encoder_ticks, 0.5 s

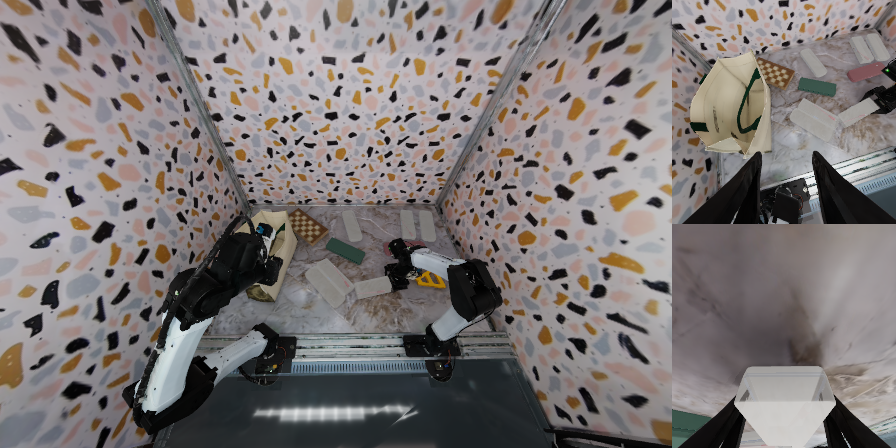R joints 18 96 52 -46 -10 97, 244 -194 15, -4 16 -99, -98 -20 1, 69. L joints -32 55 95 -88 -12 -13, 164 241 364, 69 -18 -70, -25 -97 -1, 49. Camera -131 66 885, 64 -2 -77, -1 -100 1
2249,3138,2637,1527,1933,3151,69,1679,2669,3130,1049,1906,1900,49

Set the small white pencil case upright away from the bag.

2250,3106,2686,1441,1935,3150,65,1679,2669,3130,1049,1906,1900,50
